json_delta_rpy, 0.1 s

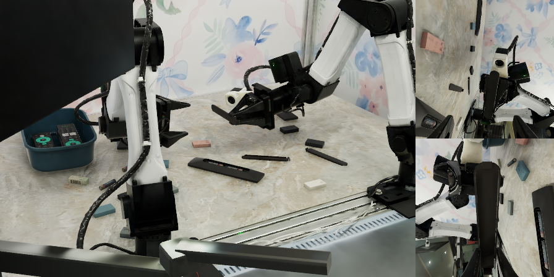R 299 -34 114, -6 99 -15, 1 -15 -99, 17. L 352 74 110, 14 -98 -15, 10 -14 99, 60. Camera -829 658 639, 80 -44 -40, -48 -88 1

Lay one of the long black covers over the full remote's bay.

{"right": {"position": {"x": 3.1, "y": 3.5, "z": 1.6}, "rotation": {"roll": 1.2, "pitch": 0.6, "yaw": -0.6}, "grip": 0.11}, "left": {"position": {"x": 0.1, "y": -3.5, "z": 0.5}, "rotation": {"roll": -1.2, "pitch": -0.1, "yaw": -0.6}, "grip": 0.67}}
